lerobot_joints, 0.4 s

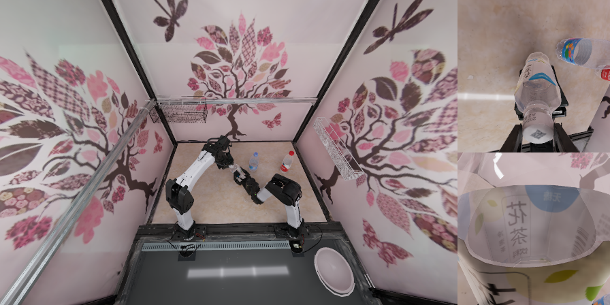R joints 47 117 37 74 21 -26, 365 -2 97, 90 43 -10, 42 -78 47, 60. L joints -31 103 103 -67 13 -55, 335 56 221, 23 -39 -89, 32 -84 45, 29. Camera -126 63 894, 64 0 -77, -1 -100 -1
{"right_j1.pos": 47.4, "right_j2.pos": 117.3, "right_j3.pos": 37.5, "right_j4.pos": 73.5, "right_j5.pos": 21.4, "right_j6.pos": -26.0, "right_grip.pos": 64, "left_j1.pos": -31.4, "left_j2.pos": 102.6, "left_j3.pos": 103.0, "left_j4.pos": -67.0, "left_j5.pos": 13.5, "left_j6.pos": -55.3, "left_grip.pos": 31}

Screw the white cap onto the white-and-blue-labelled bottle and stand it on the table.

{"right_j1.pos": 47.2, "right_j2.pos": 117.2, "right_j3.pos": 37.2, "right_j4.pos": 75.0, "right_j5.pos": 20.2, "right_j6.pos": -25.8, "right_grip.pos": 53, "left_j1.pos": -31.6, "left_j2.pos": 102.5, "left_j3.pos": 100.9, "left_j4.pos": -65.7, "left_j5.pos": 12.8, "left_j6.pos": 7.9, "left_grip.pos": 25}
